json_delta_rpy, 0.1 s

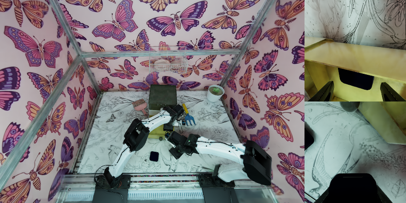R 161 -78 62, 19 17 -97, 67 -74 0, 58. L 360 -46 50, 30 1 -96, -95 10 -29, 69. Camera -105 61 898, 63 0 -78, -1 -100 -2

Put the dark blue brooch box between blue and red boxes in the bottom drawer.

{"right": {"grip": 0.19}, "left": {"position": {"x": -2.5, "y": 1.8, "z": 9.1}, "rotation": {"roll": -0.9, "pitch": 0.1, "yaw": 1.5}, "grip": 0.72}}
